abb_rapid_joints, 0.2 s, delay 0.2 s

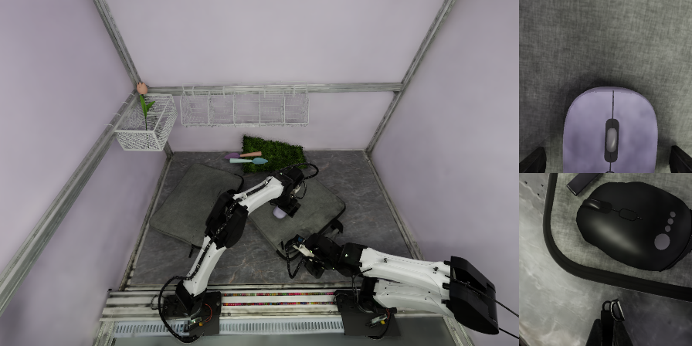R joints 59 62 26 -28 3 6, 133 -114 32, 27 33 -91, 76 -65 -1, 8. L joints -49 131 113 -59 -2 -3, 357 -46 56, 16 -14 -98, -66 -75 0, 87. Camera -119 72 875, 64 -1 -77, -2 -100 0
T_ROB_R: MoveAbsJ [58.9,61.8,25.6,-28.3,2.9,6.5], vmax, fine, tool0;
T_ROB_R: g_MoveTo 8.0;
T_ROB_L: MoveAbsJ [-49.0,130.5,112.7,-58.6,-1.7,-3.3], vmax, fine, tool0;
T_ROB_L: g_MoveTo 87.4;

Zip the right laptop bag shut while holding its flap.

T_ROB_R: MoveAbsJ [74.6,71.3,31.5,-31.9,15.6,48.0], vmax, fine, tool0;
T_ROB_R: g_MoveTo 0.0;
T_ROB_L: MoveAbsJ [-49.0,132.5,111.0,-59.8,-1.6,-3.3], vmax, fine, tool0;
T_ROB_L: g_MoveTo 87.9;
